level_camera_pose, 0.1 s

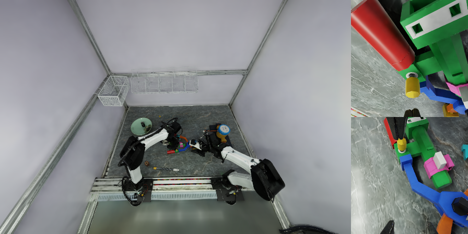R 122 808 325, -74 65 18, 24 0 97, 28. L 1 813 337, 31 94 -14, 37 1 93, 0. Camera 889, -1 78 62, 100 1 0
R530702331426565518524500597028 L500703334531594486537501593000

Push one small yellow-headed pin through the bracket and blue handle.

R530702331426565518524500597030 L500706335531594486537502593000
